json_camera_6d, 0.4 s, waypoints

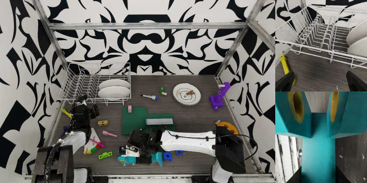R 10 332 784, -26 62 75, 1 -77 64, 46. L -300 90 903, -25 -43 87, 96 -21 18, 90. Camera 887, 1 -63 -78
{"right": {"position": [0.010, 0.332, 0.784], "rotation": [-0.967, -0.170, -0.191, 0.009, -0.769, 0.639], "gripper": 0.046}, "left": {"position": [-0.300, 0.090, 0.903], "rotation": [-0.111, -0.878, -0.466, 0.961, -0.214, 0.175], "gripper": 0.090}}

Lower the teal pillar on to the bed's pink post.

{"right": {"position": [-0.037, 0.259, 0.759], "rotation": [-0.805, -0.319, -0.500, 0.035, -0.867, 0.497], "gripper": 0.032}, "left": {"position": [-0.284, 0.136, 0.894], "rotation": [-0.324, -0.913, -0.247, 0.920, -0.365, 0.145], "gripper": 0.090}}
